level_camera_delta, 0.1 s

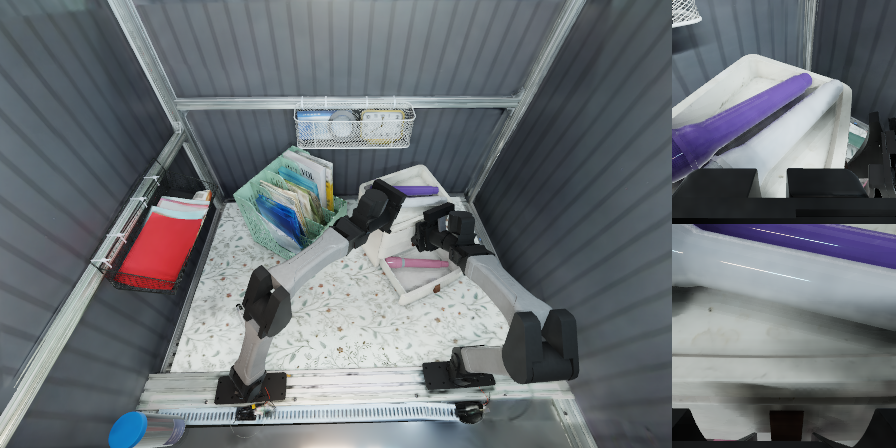R 276 737 513, -37 52 77, 90 1 43, 46. L 171 645 531, 65 34 68, 72 1 -70, 0. Camera 899, -1 79 62, 100 1 0

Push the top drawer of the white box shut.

R500482508504502501499 L496530498494499505500
